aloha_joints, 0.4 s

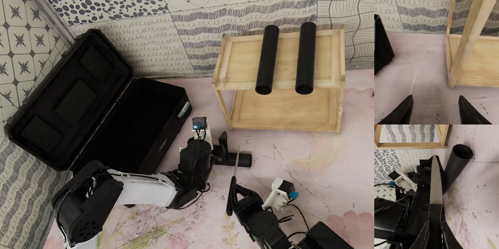R joints 47 102 21 70 6 92, 296 -23 88, 76 62 -21, -17 -12 -98, 18. L joints -36 122 59 37 -32 -16, 472 69 51, 92 -2 -38, -1 -100 5, 61. Camera 0 -205 866, 50 36 -79, 19 -93 -30
[-0.629, 2.125, 1.035, 0.650, -0.564, -0.275, 0.65, 0.817, 1.785, 0.367, 1.226, 0.112, 1.598, 0.20]

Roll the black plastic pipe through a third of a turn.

[-0.622, 2.153, 1.018, 0.609, -0.531, -0.281, 0.65, 0.803, 1.793, 0.386, 1.189, 0.095, 1.580, 0.00]
